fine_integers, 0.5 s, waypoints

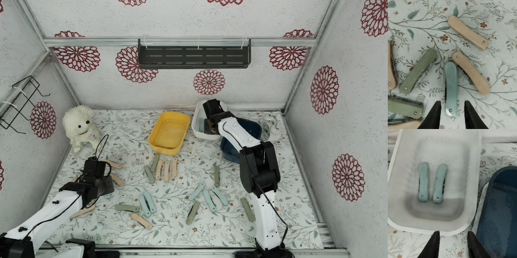R 529 -162 112, 57 -8 -82, -8 -100 5, 37. L 266 308 69, 51 17 -84, 31 -95 -1, 28. Camera -130 -62 893, 64 0 -77, 0 -100 0
52897,-16242,11230,29316,-923,9178,3707,26582,30838,6863,-28924,-4513,-8435,2802

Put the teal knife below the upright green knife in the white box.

32297,-16981,9475,30297,7618,10732,3820,26595,30860,6891,-28913,-4526,-8438,2703
